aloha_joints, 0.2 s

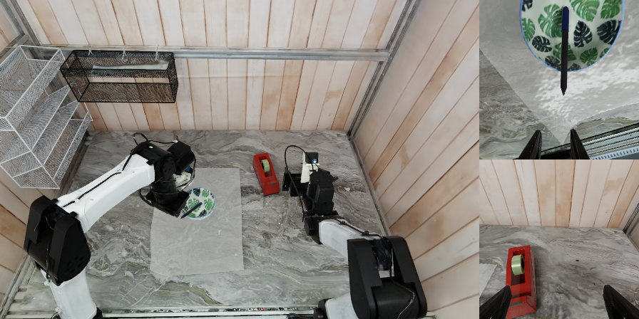R joints 4 84 33 35 3 0, 423 -279 165, 96 3 -29, 3 -100 0, 93. L joints -33 108 94 -77 0 -5, 294 116 139, -1 1 -100, -46 -89 0, 28. Camera -115 -61 877, 63 -2 -77, -2 -100 2
[-0.572, 1.876, 1.645, -1.350, 0.002, -0.092, 0.30, 0.076, 1.465, 0.572, 0.607, 0.051, 0.001, 1.00]

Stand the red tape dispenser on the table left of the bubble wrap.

[-0.380, 1.608, 1.503, -1.350, -0.054, -0.118, 0.39, 0.168, 1.669, 0.939, 0.120, 0.046, -0.009, 1.00]
